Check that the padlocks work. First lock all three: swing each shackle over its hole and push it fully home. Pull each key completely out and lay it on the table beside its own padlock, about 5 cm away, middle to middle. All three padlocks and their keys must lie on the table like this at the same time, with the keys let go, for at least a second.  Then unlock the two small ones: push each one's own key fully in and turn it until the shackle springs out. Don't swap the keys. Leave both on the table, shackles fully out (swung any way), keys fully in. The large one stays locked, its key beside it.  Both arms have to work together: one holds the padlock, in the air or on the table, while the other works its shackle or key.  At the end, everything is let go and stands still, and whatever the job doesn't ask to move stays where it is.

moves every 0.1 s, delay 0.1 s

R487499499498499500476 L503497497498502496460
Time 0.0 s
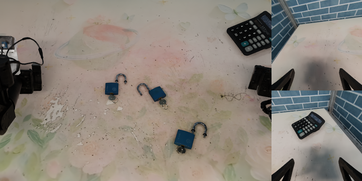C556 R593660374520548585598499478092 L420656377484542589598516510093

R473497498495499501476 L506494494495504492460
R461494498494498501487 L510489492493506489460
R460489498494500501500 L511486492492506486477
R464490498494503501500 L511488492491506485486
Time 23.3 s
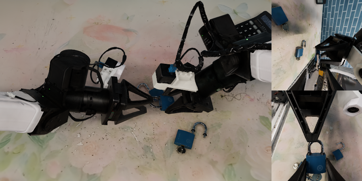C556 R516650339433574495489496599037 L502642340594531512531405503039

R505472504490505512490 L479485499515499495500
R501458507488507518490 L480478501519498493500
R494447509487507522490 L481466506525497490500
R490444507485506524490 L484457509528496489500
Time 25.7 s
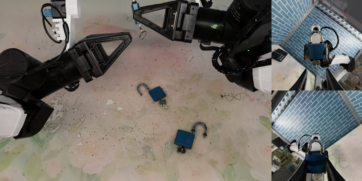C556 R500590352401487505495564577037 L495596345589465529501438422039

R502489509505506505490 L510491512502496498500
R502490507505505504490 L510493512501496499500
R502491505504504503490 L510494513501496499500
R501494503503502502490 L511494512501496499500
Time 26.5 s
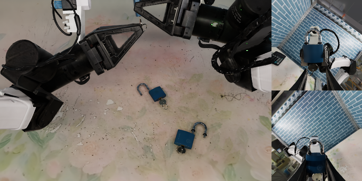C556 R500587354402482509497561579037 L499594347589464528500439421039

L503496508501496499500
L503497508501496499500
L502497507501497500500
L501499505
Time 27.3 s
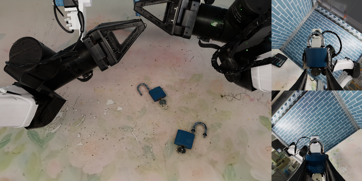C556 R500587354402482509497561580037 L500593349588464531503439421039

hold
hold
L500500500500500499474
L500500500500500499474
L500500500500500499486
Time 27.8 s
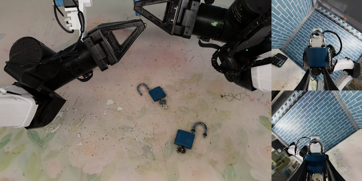C556 R500587354402482509497561580037 L500593349588464532503439421019

L499500500500501499495
L499500500500501499495
L500500499500501499495
R500499500 L500500499499501500505
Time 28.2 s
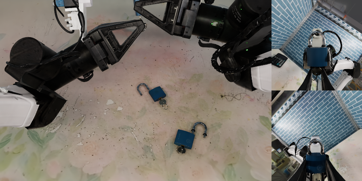C556 R500587354402482509497561579037 L500593349588463531503439421019

R500499500501500500490 L500501498
R500498501 L500502498
R499497501 L500503498
R499495501 L501505497
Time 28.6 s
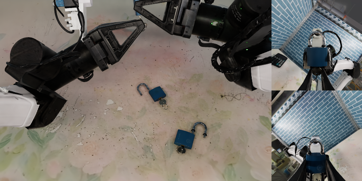C556 R500587354402482509497561579037 L500593349587463531503439421019

R499495501 L501506496498500500500
R499494502502500500490 L502508496
R499493503 L502511495
R499492504503501501490 L503514494497501502500
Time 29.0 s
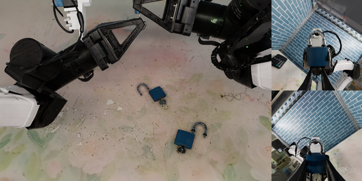C556 R500586355402483508496561579037 L500592349586462532503439421019

R499491504503502501490 L504518493496502502500
R499489505504502501490 L504520492496502503500
R500486506505503502490 L505522490495502503500
R500487505504503502490 L505520492496502503500
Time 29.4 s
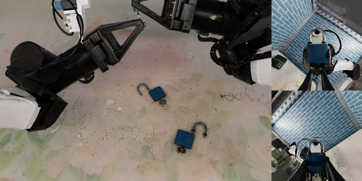C556 R499584355402483507496560580037 L500593348586461533502439421019

R500493503503502501490 L503517496496501503500
R500497503 L501513499497500503500
R501499503 L500510498498500502500
R500499503 L500510498498500502500
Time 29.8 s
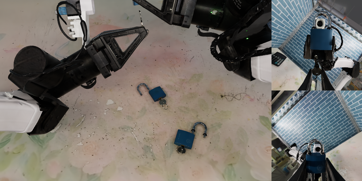C556 R499582356402482507495558582037 L501595347587462532502438422019

R500499503 L500510498498500502500
R500500502 L500507499
R501500503 L500504499
R501500502 L500502500
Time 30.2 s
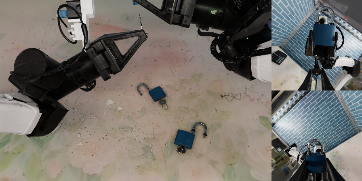C556 R499582356402482507496557582037 L501597347587464533503437423019

hold
hold
hold
hold
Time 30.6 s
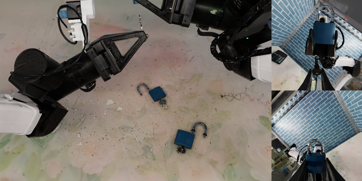C556 R499582356402482508496557582037 L501598347587464533503436423019

R502508501498502496490 L494506499498499505500
R505516503497505492490 L488511498496498509500
R502529505495508486490 L479519497494496515500
R500537504494509482490 L473523498493495519500
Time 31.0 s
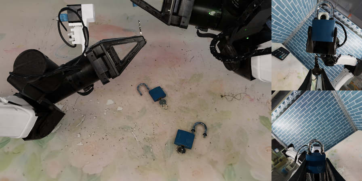C556 R499586358401489512503560580037 L499601346589472535509434426019

R497543504494510479490 L471532502491495523500
R494549505493511477490 L473541504489495526500
R491548503494511476490 L475548504486496527500
R490544502495510477490 L475551503485496528500
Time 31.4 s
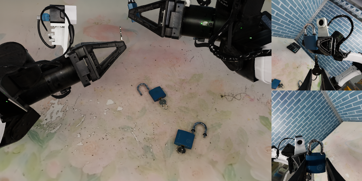C556 R498599361403508523523564573037 L490605346590489543526433430019

R491542504496510477490 L474550501485496528500
R491543506495510477490 L473545501487496527500
R490547507494511477490 L472538502488497526500
R490549507493511477490 L471534502489497525500
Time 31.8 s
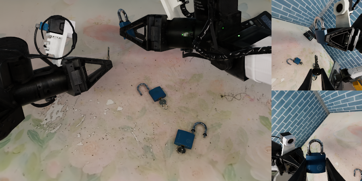C556 R494613363411532532546560565037 L483620348585521548548434442019

R491548506493511477490 L470532502490496525500
R491544507494511478490 L470532501490496525500
R491541508494511478490 L469532502490495525500
R491541507494511479490 L468533504490494526500
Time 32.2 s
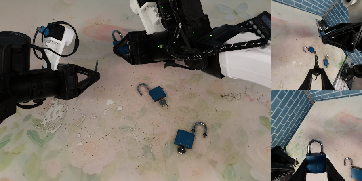C556 R490629365427556538567551554037 L475630349575546547566443451019

R491541507494511479490 L467534505490494526500
R492543506493512479490 L466534505490494526500
R492543506492512479490 L465532506490493526500
R493543505492513480490 L465531506491493526500
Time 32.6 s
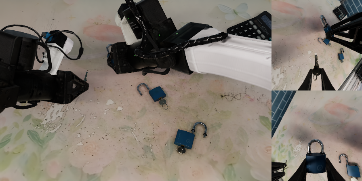C556 R486643368446574540582536544037 L468642350558569544581458460019

R495543503492513480490 L465530506491493525500
R496544502491514479490 L464529506491493525500
R497543501491514479490 L465528507491493525500
R500541499492513480490 L467524507492493523500
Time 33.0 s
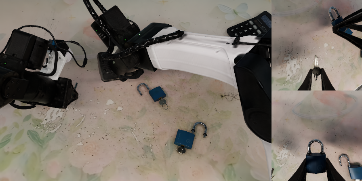C556 R481657372468586540593520532037 L460653351536585539592476468019

R505533496493511484490 L473517506494494518500
R508528494493510486490 L476513505495495516500
R508523494494509488490 L480509505496495513500
R506519494495508489490 L483508506496496511500
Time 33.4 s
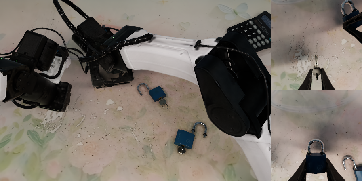C556 R480668373487592537597505522037 L453661353516593534596493473019

R507519492496506492490 L487503504498496508500
R507517491496504494490 L491499503499497505500
R507516491496503496490 L494497503499498503500
R506516492497502497490 L496496502
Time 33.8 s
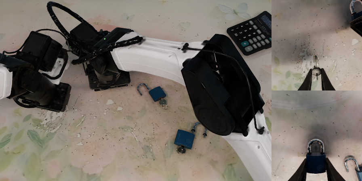C556 R480672373492593536598501519037 L451663353511594533597498474019

R505517493497502498490 L496496502
R505518493497502498490 L496497502
R505519493497502498490 L497498501
R505517492497502498490 L497500500
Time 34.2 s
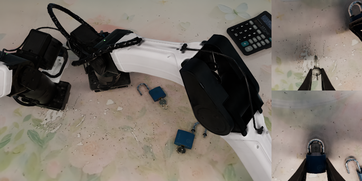C556 R480673373493593536598500519037 L451662354510594533597499474019

R505515492497502498490 L497500499
R505513493497502498490
R505512493497501498490
R505512493497501498490
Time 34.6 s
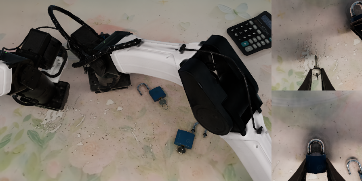C556 R480674373493593536598500518037 L450662354509594532597499475019

R504511493498501498490
R503508495
R500503497
hold
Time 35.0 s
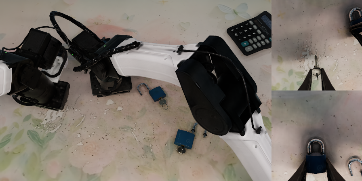C556 R482677372495594534599499517037 L450662354509594532597499475019

hold
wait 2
R501500500500500500532
R501499500500500500532
R500498500500500500528
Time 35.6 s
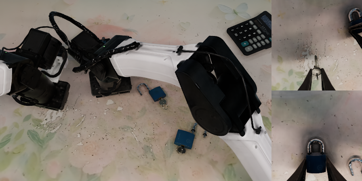C556 R481677372495594534599499517053 L450662354509594532597499475019

R501497499
R501487499
R501477499
R506468498499496500500
R510460498500493501500
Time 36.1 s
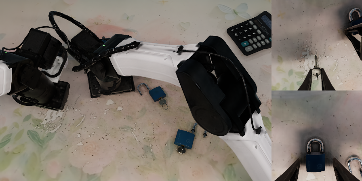C556 R482676371496594534599498517068 L450662354509594532597499475019

R523457495501489502500 L508503503
R532455493501486503500 L515506505
R531460496501487504500 L518507506
R530466500502486506500 L526511509
